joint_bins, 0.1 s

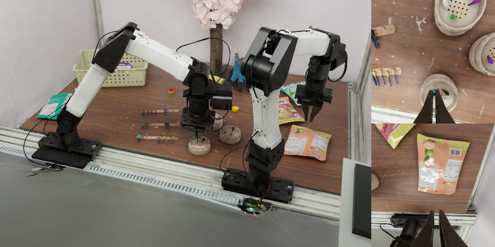R joints -29 79 65 -74 -1 -30, 204 -415 139, 4 1 -100, 1 -100 -1, 11. L joints -78 124 97 -63 -18 -86, 138 -84 47, 28 8 -96, 15 -99 -4, 4. Camera -916 -390 828, 79 26 -56, 31 -95 0

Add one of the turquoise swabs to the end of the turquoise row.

128 128 128 128 128 128 31 128 128 128 128 129 129 7
